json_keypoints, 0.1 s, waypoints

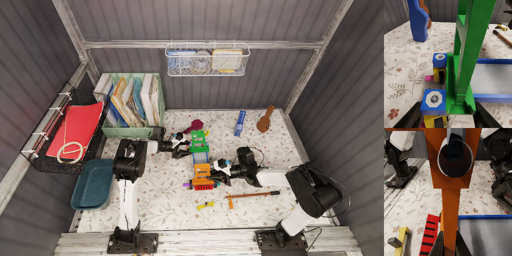R 241 -20 108, -5 96 -26, 100 4 -1, 10. L 426 72 56, 5 -96 -26, -100 -6 0, 58. Camera -107 67 894, 63 -1 -78, -2 -100 0
{"right": {"points": [247.0, -135.8, 138.8, 226.6, -20.6, 108.0, 256.3, -19.3, 107.6]}, "left": {"points": [419.3, 188.0, 87.6, 386.9, 70.2, 56.2, 464.6, 74.7, 55.9]}}

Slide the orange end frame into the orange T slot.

{"right": {"points": [248.3, -132.4, 141.1, 231.2, -16.8, 112.0, 251.2, -15.5, 112.1]}, "left": {"points": [419.0, 187.8, 87.5, 407.6, 71.1, 56.1, 444.3, 73.3, 56.1]}}
